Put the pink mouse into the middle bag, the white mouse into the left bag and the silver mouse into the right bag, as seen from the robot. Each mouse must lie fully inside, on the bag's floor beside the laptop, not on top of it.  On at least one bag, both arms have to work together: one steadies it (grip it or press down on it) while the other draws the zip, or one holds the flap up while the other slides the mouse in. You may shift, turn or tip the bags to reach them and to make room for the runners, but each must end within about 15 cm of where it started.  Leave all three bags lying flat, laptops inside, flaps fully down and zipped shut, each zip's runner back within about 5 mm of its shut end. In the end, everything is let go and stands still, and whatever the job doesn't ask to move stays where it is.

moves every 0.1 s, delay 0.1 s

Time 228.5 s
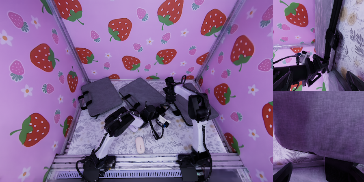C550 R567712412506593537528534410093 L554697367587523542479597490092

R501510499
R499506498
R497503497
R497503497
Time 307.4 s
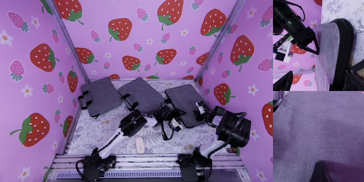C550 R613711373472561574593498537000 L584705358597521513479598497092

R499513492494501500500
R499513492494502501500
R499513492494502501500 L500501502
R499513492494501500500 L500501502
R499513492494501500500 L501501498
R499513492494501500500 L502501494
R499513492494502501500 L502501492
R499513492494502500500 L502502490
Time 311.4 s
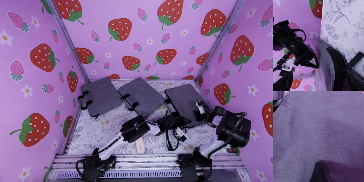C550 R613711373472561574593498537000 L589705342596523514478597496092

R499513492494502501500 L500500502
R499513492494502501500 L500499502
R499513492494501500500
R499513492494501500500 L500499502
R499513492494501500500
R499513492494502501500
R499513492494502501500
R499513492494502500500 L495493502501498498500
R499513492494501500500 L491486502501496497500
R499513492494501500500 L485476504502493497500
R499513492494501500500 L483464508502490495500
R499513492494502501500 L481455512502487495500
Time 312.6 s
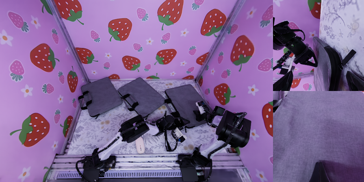C550 R613711373472561574593498537000 L585703341596524516477597496092

R499513492494502501500 L480455515502486495500
R499513492494502500500 L478463520497484496494
R499513492494501500500 L477474526492484497494
R500501492494501500500 L475487534484484498488
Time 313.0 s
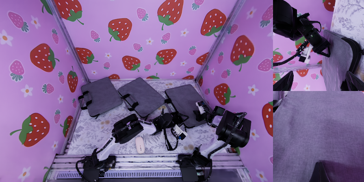C550 R613711373472561574593498537000 L580688343595518526483598494087

R499490492494501500500 L473496541479483498488
R499479492494502500500 L471500546476483498488
R500469495497501500500 L471501545475483497488
R501462499501501499500 L473501542474484497488
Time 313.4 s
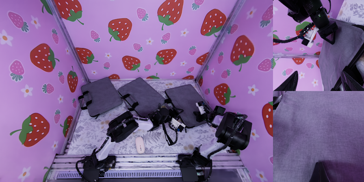C550 R611711368472569567594505534000 L572685356591521536488596474069

R502457503506500497500 L474499541474485496488
R504456506510503495500 L481500539474485495488
R505455509513505494500 L488498538474485494488
R505459507514507494500 L497497532475486491488
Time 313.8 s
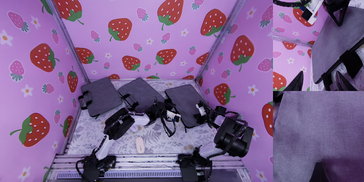C550 R610709361474575561595510529000 L565685368586527543497587451051

R504465504513508494500 L502502527475486490488
R503466504513509494500 L506513524475486490488
R504466505513509493500 L509523525474486491488
R505465506514509493500 L510531526473485492488
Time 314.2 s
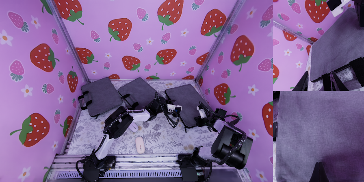C550 R608709354482579559598509518000 L568680374586525545513574435033

R505465506514509493500 L510533527473485493490
R505466506514509493500 L510530527473484493490
R504466506514509493500 L510528527474484492493
R504467506514509494500 L510528527474484492492
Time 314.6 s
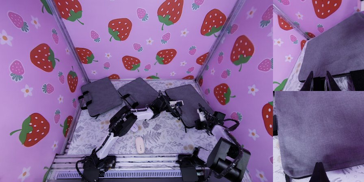C550 R606708347491581558600507506000 L572683379583528548527555421019

R504467505513510494500 L509531527474484492494
R503468505513510494500 L509533527473484492492
R502469506513510494500 L508533527473484492495
R500471507513510495514 L508533526473484493495
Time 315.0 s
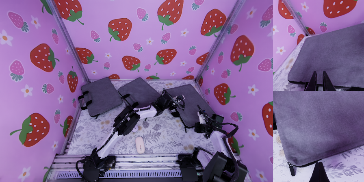C550 R605708341500583555600504495000 L577685386580531551541533415009

R499472508513511495505 L508533526474484493500
R495474509514515495505 L507536524475485493495
R492476510515519496500 L505540522476486494500
R489479513515523497510 L500550517481489498500
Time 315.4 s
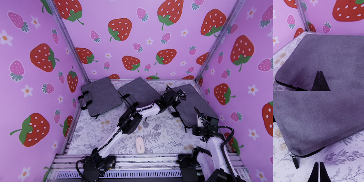C550 R600709335509585552599498485007 L582687391579533552552509415000

R489480515516527498507 L497556513487491501500
R489481517516530499510 L495557510492493503500
R488481518518533500507 L496553508496495503500
R487481519520534502511 L496543508498495502500
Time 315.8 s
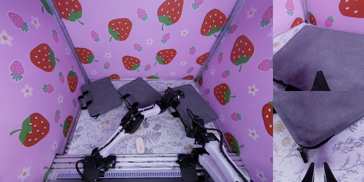C550 R594713331524586544595489470019 L582698392576539552556500417000

R485480521522533504507 L496534508500496501500
R485475526524529507500 L496529508500496501500
R481474530525525509507 L495529507500496501500
R478476531524521511507 L495532507499496502500
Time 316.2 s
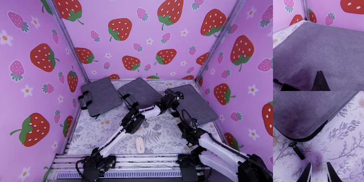C550 R594715328542583537584480449029 L582700393577538552556500417000

R475480529522517512500 L494533507499496502500
R475482527520515513500 L494534507499496503500
R474484526519513513500 L494533507499496503500
R475484527519510513500 L494531507499496503500
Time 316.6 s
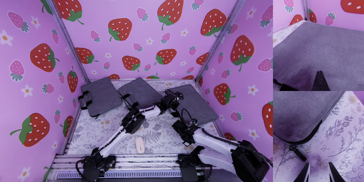C550 R592714328549580535576481438033 L582701393577537552556500417000

R476485527517507513500 L494533506499496503500
R478485527516504513500 L494535506499496503500
R478485527515502513500 L494536506499496503500
R478485528515501512500 L494535506499496503500
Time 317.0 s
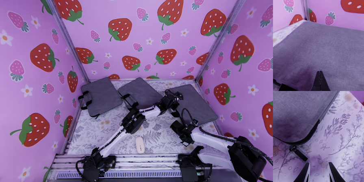C550 R592714328550579535573483434033 L583702393577537552556500417000

R477485528515501512500 L494533506499496503500
R479487525514501511500 L494530506499496503500
R484492519510500509500 L494529506499496503500
R490497512507500506500 L494529506499496503500
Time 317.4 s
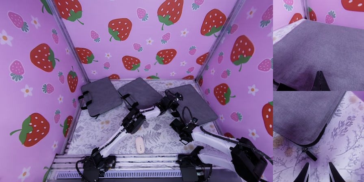C550 R588710333545579542573494432033 L583704393577537553557500418000

R494499508504500504500 L494526505499497503500
R496500505502500502500 L495517504499498502500
R498501502 L496508503
L497508502
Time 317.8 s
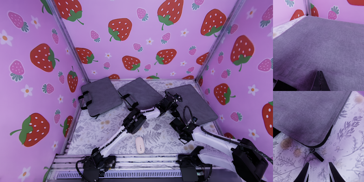C550 R586710335543579545573499432033 L582708394575538554558501419000

L497508500
L498508500
L498508499
L498508499
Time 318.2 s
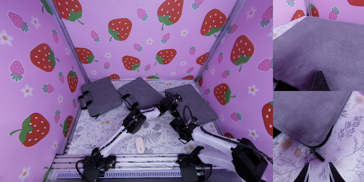C550 R586710335543579544573499432033 L582708394575537555559501419000

L498508499
L498508499
L498508499
L498507499
L498507499
L498507499
L498507499
L498507499
L498507500
L498507500
L498507499
L498506499
L498506499
L498506499
L498506499
L498506499
L499506499
L498506499
R497500506501501500500 L498509499
R495500513501503499500 L499512499
R496506513501503499500 L498512500
